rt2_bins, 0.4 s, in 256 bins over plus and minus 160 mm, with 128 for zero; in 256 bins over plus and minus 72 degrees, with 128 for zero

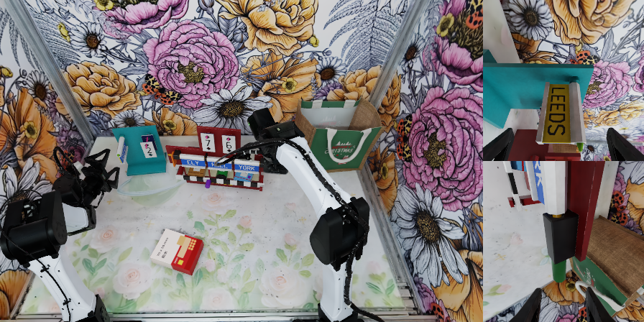R 431 -187 220, 48 -26 -84, 85 -12 52, 42. L 490 375 150, 96 -29 0, 0 1 100, 92. Camera -135 -58 885, 65 -1 -76, -1 -100 1

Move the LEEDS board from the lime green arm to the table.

0 128 128 128 128 128 128 142 128 128 127 128 128 128 4
